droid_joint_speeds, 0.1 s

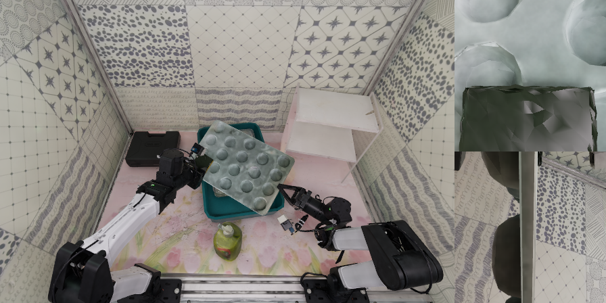R joints 10 82 11 81 -47 -106, 281 -135 202, 56 82 11, -36 13 92, 4. L joints -20 72 50 -10 5 14, 363 156 211, 75 -39 -53, -53 -84 -13, 51. Camera -119 55 884, 64 0 -77, 0 -100 0

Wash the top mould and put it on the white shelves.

[0.00, 0.03, -0.01, 0.04, 0.02, -0.01, 1.00, -0.26, -0.03, -0.04, 0.02, -0.27, -0.13, 0.50]
